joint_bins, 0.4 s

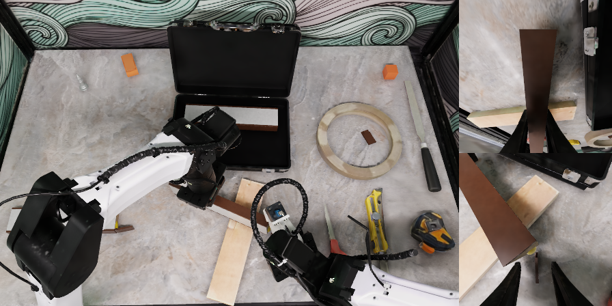R joints 59 76 24 -7 18 27, 189 -97 29, 54 26 -80, 45 -89 1, 44. L joints -39 113 85 -60 6 -103, 278 52 65, -4 -10 -99, 90 -44 1, 22. Camera -1 7 840, 45 0 -89, 0 -100 0

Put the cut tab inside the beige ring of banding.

129 129 129 128 130 129 120 128 128 127 128 128 128 0
